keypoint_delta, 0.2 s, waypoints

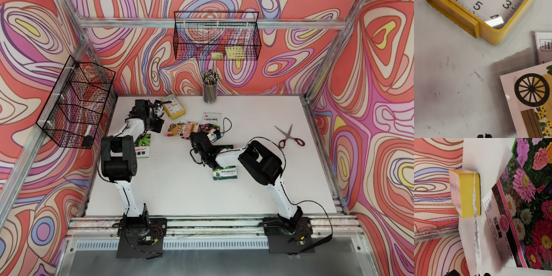R -69 917 617, -40 36 84, 17 93 -32, 4. L -242 908 671, 21 81 55, 94 0 -35, 0. Camera 985, 0 84 54, 100 0 0

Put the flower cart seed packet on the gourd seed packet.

R502480486501499500499491503 L500499502500498502500498502
